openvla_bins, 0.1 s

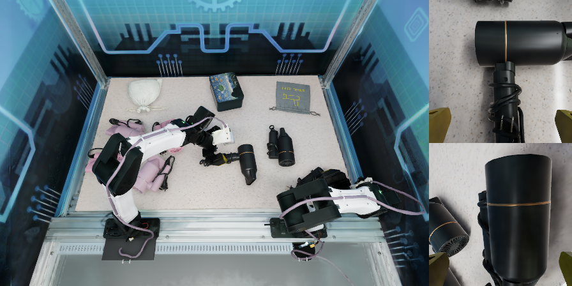R 424 161 896, -8 -18 98, 39 90 20, 90. L 32 26 960, 63 34 70, 9 86 -50, 89. Camera 943, 0 -50 -87

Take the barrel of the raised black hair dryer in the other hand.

127 128 126 127 127 128 248 128 128 128 128 128 128 246
